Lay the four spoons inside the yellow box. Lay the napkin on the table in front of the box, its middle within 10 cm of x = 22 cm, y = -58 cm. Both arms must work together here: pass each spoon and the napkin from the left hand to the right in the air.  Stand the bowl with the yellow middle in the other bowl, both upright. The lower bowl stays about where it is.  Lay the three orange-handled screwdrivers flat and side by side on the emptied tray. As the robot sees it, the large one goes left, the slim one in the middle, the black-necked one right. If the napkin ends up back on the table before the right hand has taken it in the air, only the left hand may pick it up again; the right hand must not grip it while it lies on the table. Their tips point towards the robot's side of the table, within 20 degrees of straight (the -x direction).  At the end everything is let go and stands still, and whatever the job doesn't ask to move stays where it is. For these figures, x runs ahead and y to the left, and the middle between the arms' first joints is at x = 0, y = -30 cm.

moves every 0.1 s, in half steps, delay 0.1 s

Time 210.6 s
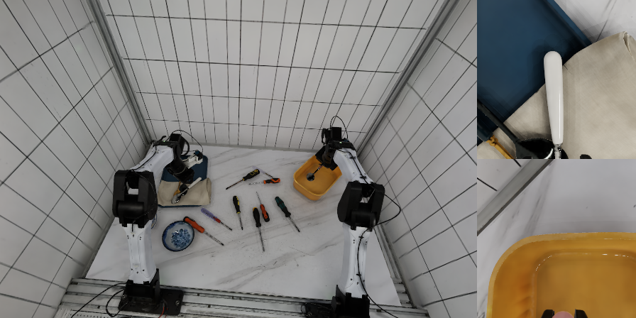C548 R608695420524585548566522428013 L447701397517597516576497435030

R499546514506492501490 L501546516502492504500
R499536514506494501490 L499532514504494504500
R499538512506494499490 L499530510
R500544504502494500490 L501532506
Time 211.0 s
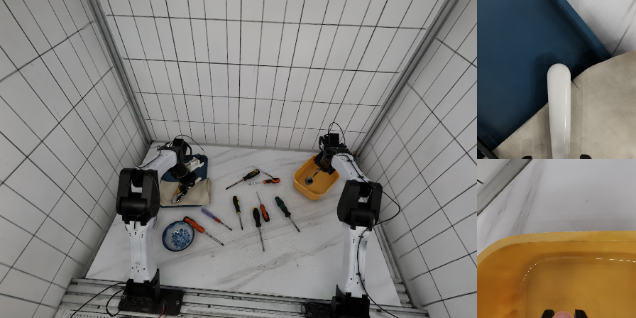C548 R608702421523584549566523429013 L448707399517597517578498437030

R498540500 L500528504
R498534502 L500522502
R500528502 L498520500
R500530500 L498516500
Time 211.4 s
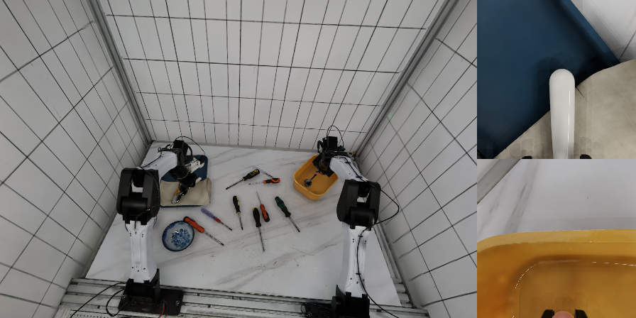C548 R608706422523584550567524429013 L448709399517597518578498437030

R500534496 L498516500
R500538496 L498516498
R500532496 L500514498
R500526496 L500508500
